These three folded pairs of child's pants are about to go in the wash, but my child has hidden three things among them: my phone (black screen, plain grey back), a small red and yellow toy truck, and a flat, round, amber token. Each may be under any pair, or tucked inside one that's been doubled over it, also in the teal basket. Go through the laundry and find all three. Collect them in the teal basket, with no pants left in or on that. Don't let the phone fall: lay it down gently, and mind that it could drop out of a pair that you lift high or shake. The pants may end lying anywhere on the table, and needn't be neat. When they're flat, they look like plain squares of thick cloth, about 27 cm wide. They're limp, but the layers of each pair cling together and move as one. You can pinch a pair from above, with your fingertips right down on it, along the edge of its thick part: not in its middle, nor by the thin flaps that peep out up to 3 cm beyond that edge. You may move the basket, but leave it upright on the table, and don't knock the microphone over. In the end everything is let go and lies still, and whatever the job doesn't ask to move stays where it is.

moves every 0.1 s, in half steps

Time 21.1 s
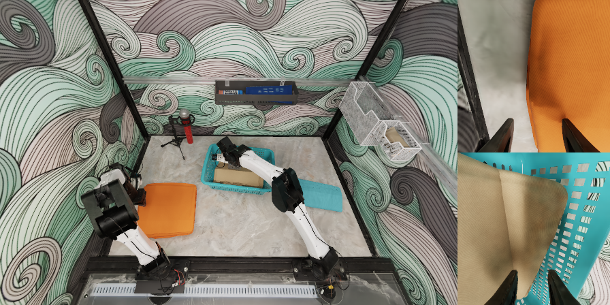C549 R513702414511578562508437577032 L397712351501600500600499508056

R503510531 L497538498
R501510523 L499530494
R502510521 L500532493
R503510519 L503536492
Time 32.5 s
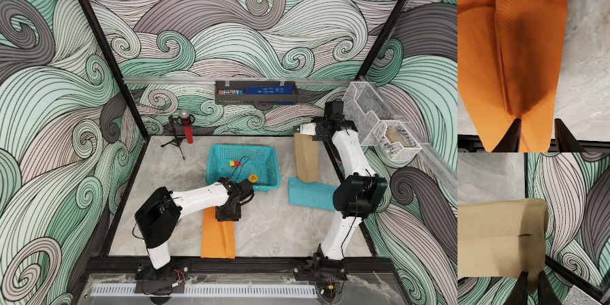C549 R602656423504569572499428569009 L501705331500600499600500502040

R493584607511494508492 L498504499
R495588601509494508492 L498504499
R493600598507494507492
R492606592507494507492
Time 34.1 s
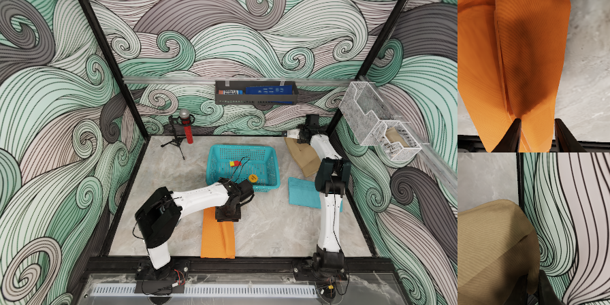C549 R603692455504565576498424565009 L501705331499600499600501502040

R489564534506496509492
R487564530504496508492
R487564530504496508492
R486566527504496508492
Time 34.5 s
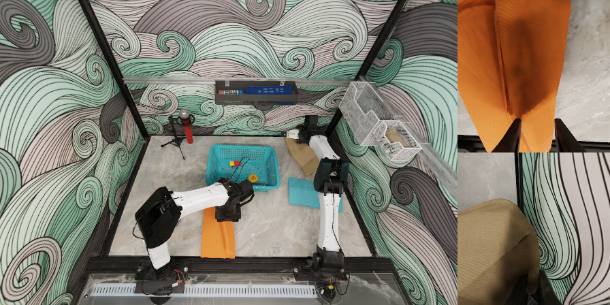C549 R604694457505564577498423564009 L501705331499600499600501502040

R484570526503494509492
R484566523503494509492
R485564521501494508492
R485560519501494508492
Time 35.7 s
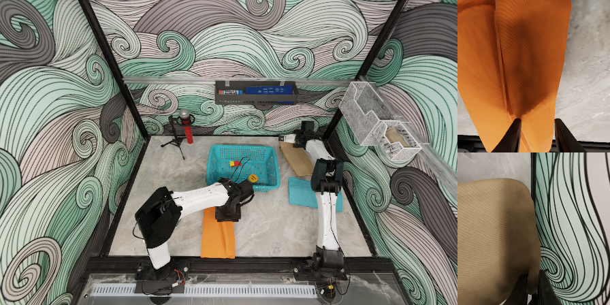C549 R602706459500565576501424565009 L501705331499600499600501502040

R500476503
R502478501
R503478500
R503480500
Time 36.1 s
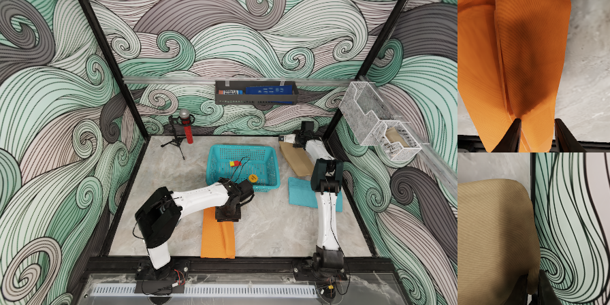C549 R601707460499564576501424564009 L501705331499600499600501502040

R503476500
R502474501
R502476501
R502482501
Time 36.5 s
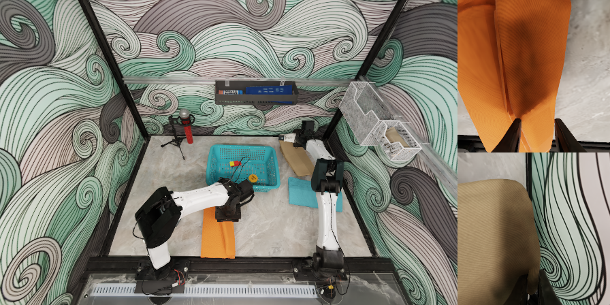C549 R601704460499563577501423563009 L501705331499600499600501502040

R503492500
hold
R503504500
R503504500
R503502500
R503502500
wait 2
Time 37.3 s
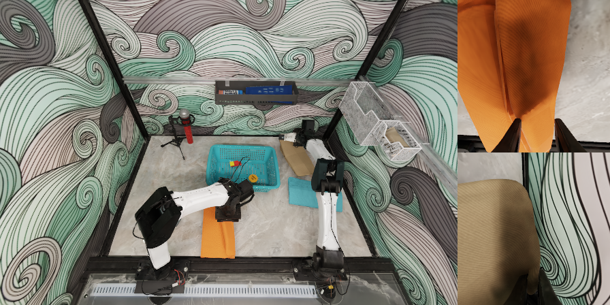C549 R601703460500563578501422563009 L501705331499600499600501502040

R501502498498500499532 L481478503502488501507
R501502498498500499532 L461456507503478502507
R500502500498500499524 L439440511506470502510
L422424514508464503507
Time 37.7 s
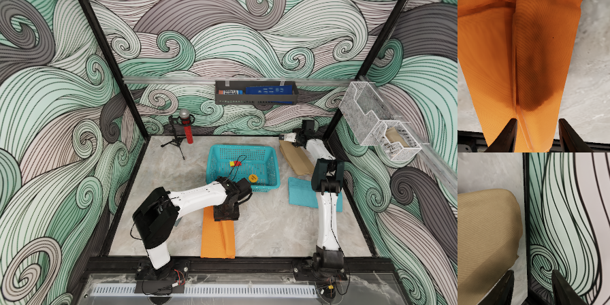C549 R602703460500563577500423563040 L498703332499600499600502509050

L410426513508462503509
L405438510507462505506
R499486487 L399456505504460508510
R500468476 L396466506506458509507
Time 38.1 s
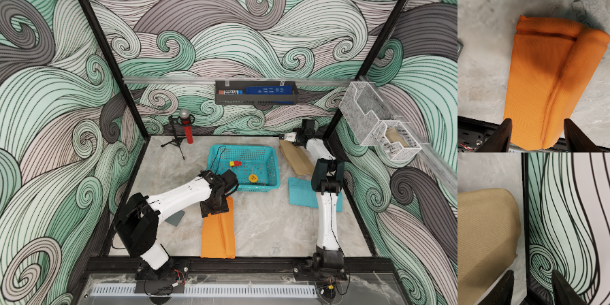C549 R602702459501563577500423563040 L485696336497600503596502528062

R500444458 L402470505507460507510
R501426447 L408474506507464507507
R500432454 L427476503507472505500
R503444451 L423478505507470505506
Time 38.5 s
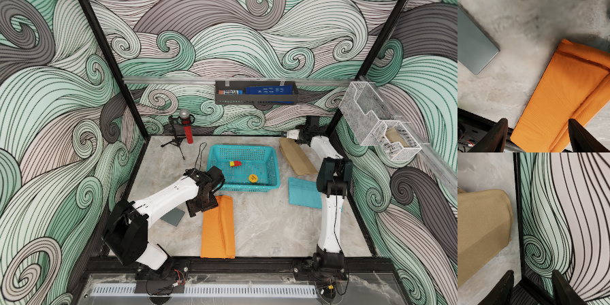C549 R601689453501562579500421562040 L473695338494600504590504544071

R504464445 L416478505507468505506
R504480435 L404480509508464506509
R505474437 L401480509508464506507
R504468442 L402488507508464506510
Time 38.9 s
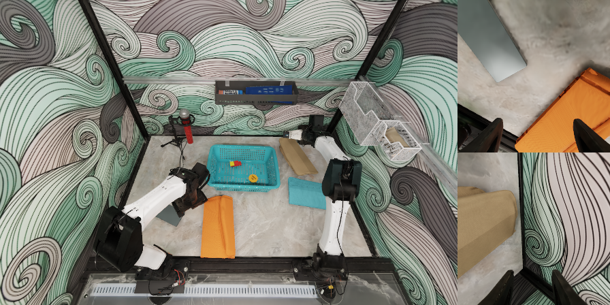C549 R600682443501563578499422563040 L460695340491600505580504560083

R504468445 L407494508510462507507
R505486462 L411502509511464505506
R505504479 L416508512511468505500
R507520490 L421518516514468505500
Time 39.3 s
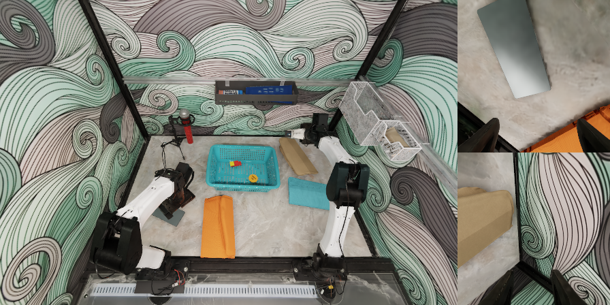C549 R600675439501561579499421561040 L446699341488599503565506575090

R506530492493500503500 L427524517514470505500
R506530492493500503500 L451514515514480505500
R506530492493500503500 L459512517514482505500
R507526493 L463514518514484505500
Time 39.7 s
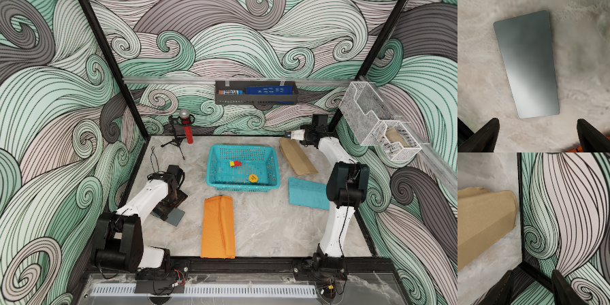C549 R600677438501562578499422562040 L438704343486599505556504583090

R505516496 L461520514511480505500
R503510500 L466514510507484505500
R499506502 L473510511508486503500
R497504500 L476506510508486503500
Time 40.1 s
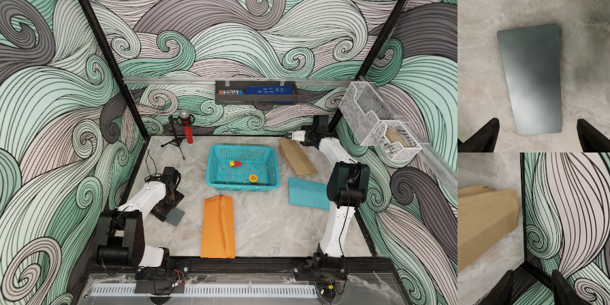C549 R601678437500563578500422563040 L434709344484599506550503587090

R499504502 L475506507507486505500
R499504502 L477506506505488503500
L478504504505488503500
L478502504505488503500
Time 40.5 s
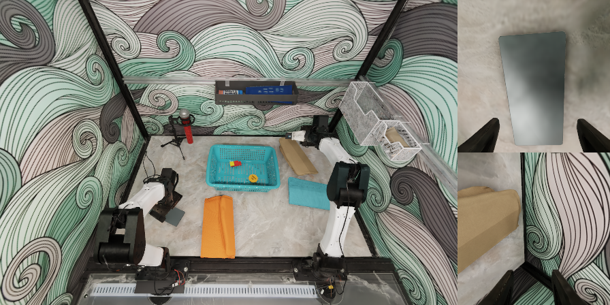C549 R601678437500563577500423563040 L432711345484598507546502589090

L479502505505488503500
L481500503505490503500
L484496501503492502500
L488492499503494502500
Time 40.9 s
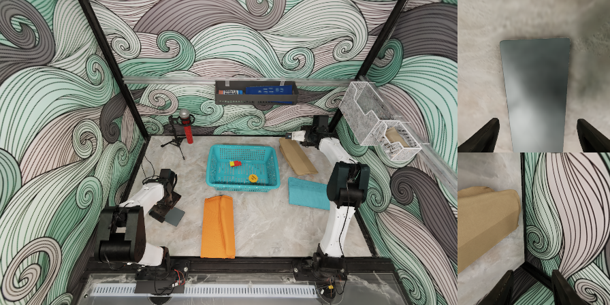C549 R601678437500563577500423563040 L431713345483598507544501590090

L490490500502494504500
L491490499502494504500
L491490499500494503500
L492490497
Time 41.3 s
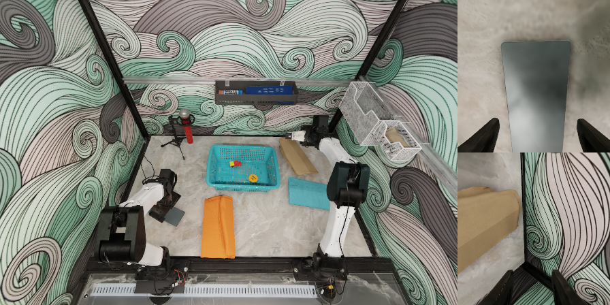C549 R601678437500563577500423563040 L430713345482598507543501590090

L494492498
L496492499
L499492502
L500492503
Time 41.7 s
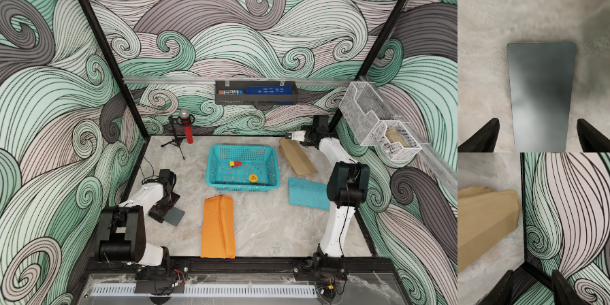C549 R601678437500563578500422563040 L429713344482598506542502591090

L501492506
L500492507
L500494507
L501496506
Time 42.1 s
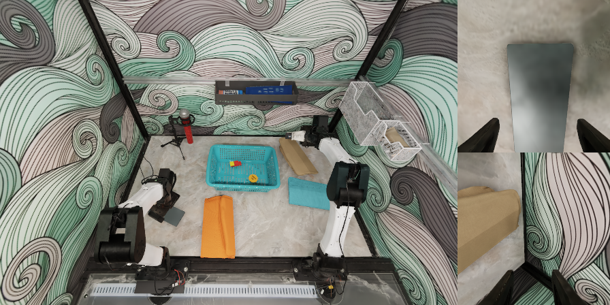C549 R601679438500563577500423563040 L429712345482598507541502591090

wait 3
L499516504
L498532506502498501500
L499544504
L500556497
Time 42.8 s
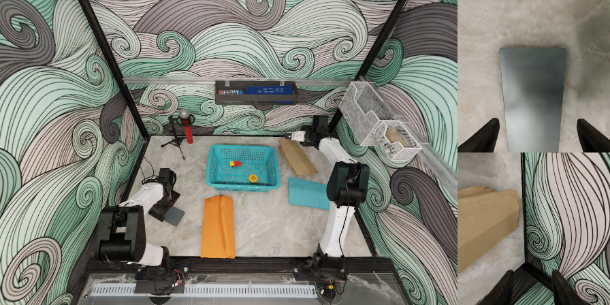C549 R601679438500563577500423563040 L429714347481598509541499591090

L500560490
L500558493
L499544494
L499532494
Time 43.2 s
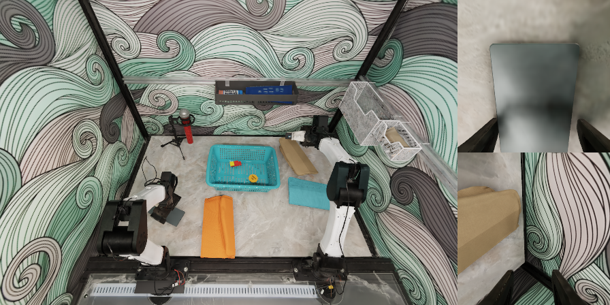C549 R601679438500563577500423563040 L429719346481598509541500591090

L500524493498500499460
L500524490496500499460
L501524491496500499460
L501524488494500498460
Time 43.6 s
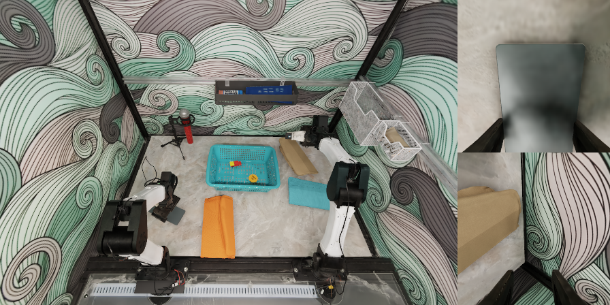C549 R601679438500563577500423563040 L429719347481598509541500591076

L501524488494500498460
L501524488
L501508488
L501490488
L501476488
L501460491
L501462498
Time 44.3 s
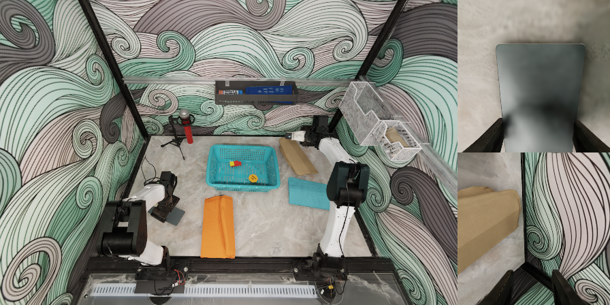C549 R601679438500563577500423563040 L429717345481598506541502591076

L503470502
L503484502
L503490500
L503490502
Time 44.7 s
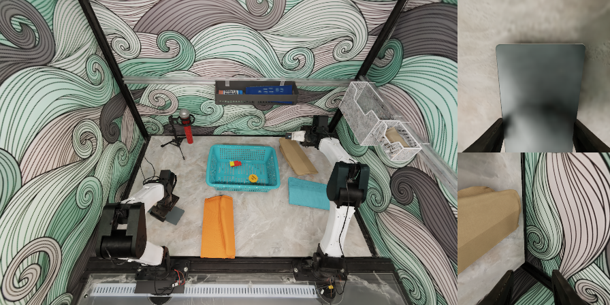C549 R601679438500563577500423563040 L429715345481598506541503591076

L502490504
L504490505
L503492507
L502494504
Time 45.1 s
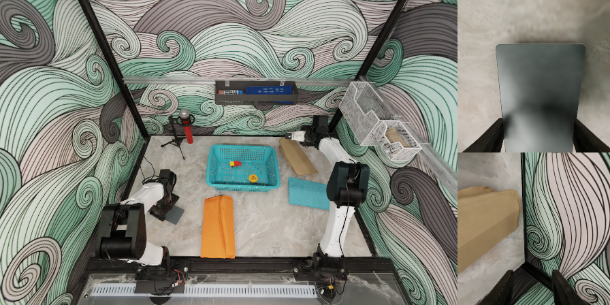C549 R601679438500563577500423563040 L429714346481598507541502591076

hold
hold
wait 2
L505476503502512501490
L510450507502524501490
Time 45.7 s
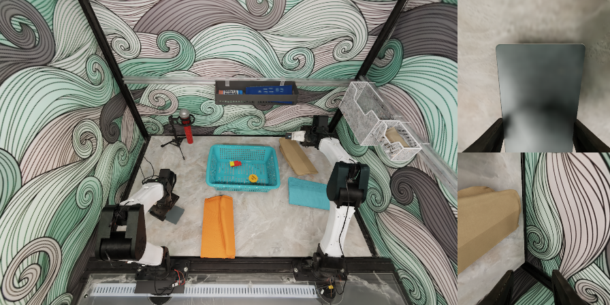C549 R601679438500563577500423563040 L429712346482598507542501591076

L518418513500540500490
L521402515500550500490
L534406511496558499490
L540416506492562501490
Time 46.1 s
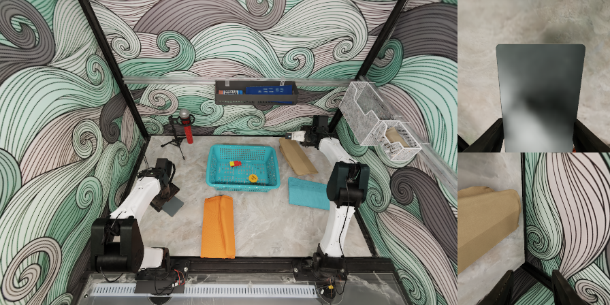C549 R601679438500563577500423563040 L432696351484597516560497580076

L550438505489562502490
L552452512489562502490
L555470516489562502490
L553482522491562503490
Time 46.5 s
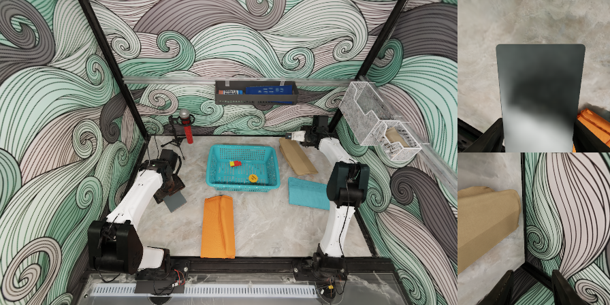C549 R601679438500563577500423563040 L440686353488598518581499559076

L557494527491562503490
L560498532493562503490
L567498540494562501490
L571500545497562500490
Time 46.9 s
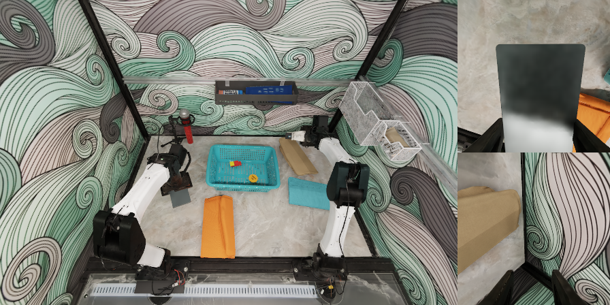C549 R601679438500563577500423563040 L449684358493598518594501533076

L572502548497560500490
L573504549497560500490
L573504549498560499490
L576504548498562499490
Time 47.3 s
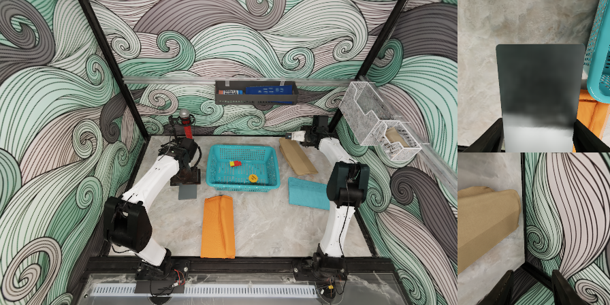C549 R601679438500563577500423563040 L459682365498598519600501505076

L577504547498562499490
L577506547498562499490
L578508545498562499490
L578510542497564500490
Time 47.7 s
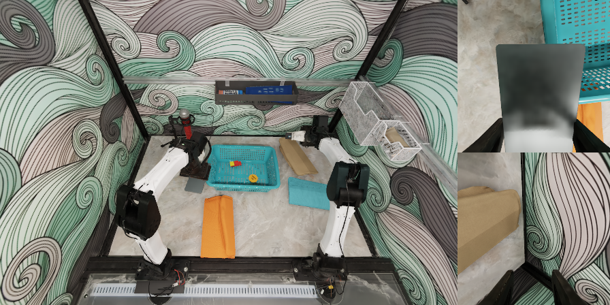C549 R601679438500563577500423563040 L469681372504598519597501477076

L576510541500564500490
L573512539503564500490
L570514536506562499490
L570514536506562499490
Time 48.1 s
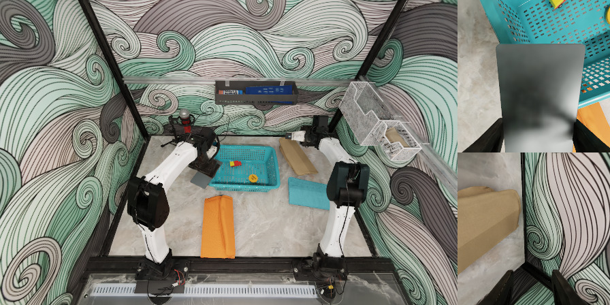C549 R601679438500563577500423563040 L478681377508598519587502450076

L570516539508562499490
L574516541508564499490
L573516539509564497490
L576516541509564497490
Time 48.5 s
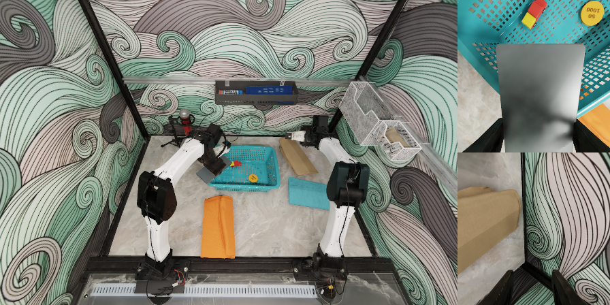C549 R601679438500563577500423563040 L486681383513597519569505428076

L576516538511564495490
L577518539511564495490
L577520537509564497490
L579520538509566497490
